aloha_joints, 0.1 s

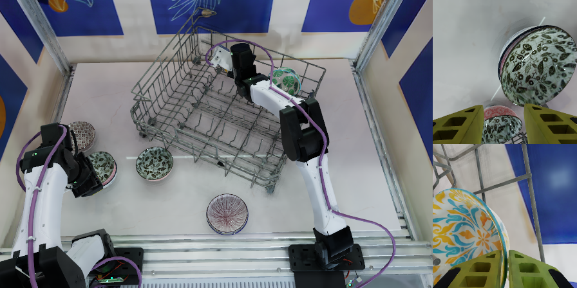R joints 24 141 114 5 21 -59, 658 -93 149, 94 1 -35, 33 -37 87, 4. L joints 15 58 48 -64 6 -104, 196 338 137, 28 -3 -96, 84 50 23, 32. Camera -179 -4 938, 52 0 -86, -2 -100 -1
[0.268, 1.018, 0.834, -1.115, 0.109, -1.821, 0.34, 0.411, 2.459, 1.993, 0.089, 0.371, -1.031, 0.05]

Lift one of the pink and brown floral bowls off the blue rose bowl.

[0.258, 1.081, 0.775, -1.023, 0.112, -1.840, 0.35, 0.411, 2.459, 1.993, 0.089, 0.371, -1.031, 0.00]
